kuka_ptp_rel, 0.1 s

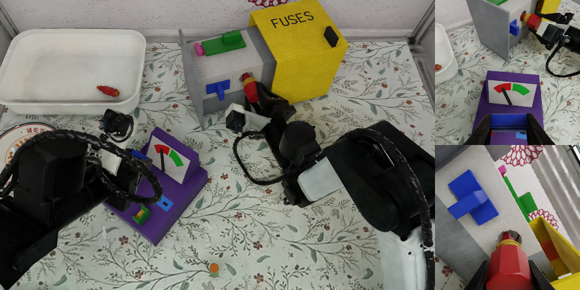R joints 25 129 50 79 4 -59, 482 -85 103, 93 37 4, 16 -48 86, 38. L joints -29 57 40 -19 2 0, 278 143 186, 70 -43 -58, -52 -86 1, 36. Camera 15 5 708, 49 -1 -87, -1 -100 0

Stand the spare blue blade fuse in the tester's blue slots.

R: GRIP(0.0)
L: PTP_REL {A1 -0.89, A2 -1.06, A3 -3.01, A4 2.42, A5 -0.32, A6 0.12}
L: GRIP(0.0)
